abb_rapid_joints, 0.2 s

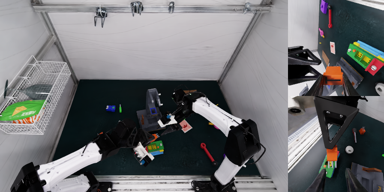R joints 27 100 83 -71 -53 -97, 229 -39 190, -34 72 -61, 85 51 12, 35. L joints -50 62 41 -15 18 100, 181 17 180, 26 -78 -57, -23 52 -82, 37. Camera -121 56 877, 64 -1 -77, -1 -100 1
T_ROB_R: MoveAbsJ [26.7,100.0,82.8,-71.0,-52.6,-96.5], vmax, fine, tool0;
T_ROB_R: g_MoveTo 35.1;
T_ROB_L: MoveAbsJ [-49.6,61.9,40.8,-14.8,17.9,100.2], vmax, fine, tool0;
T_ROB_L: g_MoveTo 36.8;

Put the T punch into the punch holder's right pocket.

T_ROB_R: MoveAbsJ [26.7,100.2,82.4,-72.4,-53.3,-97.3], vmax, fine, tool0;
T_ROB_R: g_MoveTo 36.0;
T_ROB_L: g_MoveTo 23.6;
